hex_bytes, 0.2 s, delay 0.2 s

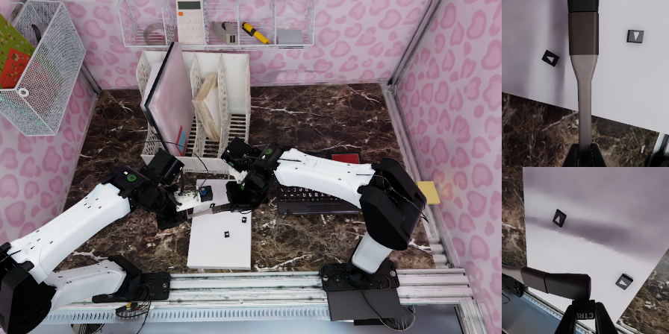R -58 763 309, -41 90 -12, 87 43 22, 16. L -195 763 288, 26 96 7, 26 0 -97, 10. Camera 875, -2 87 50, 100 2 0

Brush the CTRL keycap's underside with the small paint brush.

7FD8048007F77F8804E607FD7848017FE805815FFF
